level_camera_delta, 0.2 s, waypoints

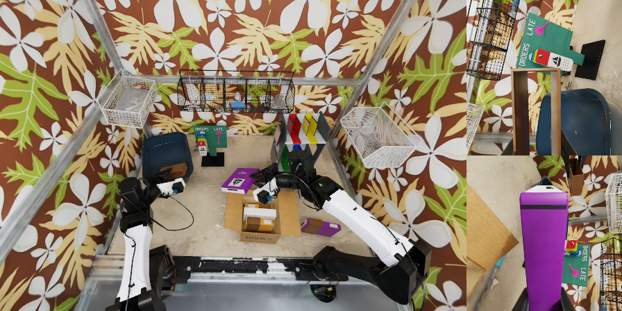R 81 601 381, -84 44 33, -28 -85 44, 22. L -246 637 428, 38 22 90, 26 91 -34, 26. Camera 880, 1 77 63, 100 -1 0

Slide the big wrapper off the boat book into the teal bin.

R500500500501501500478 L475521521501497502494
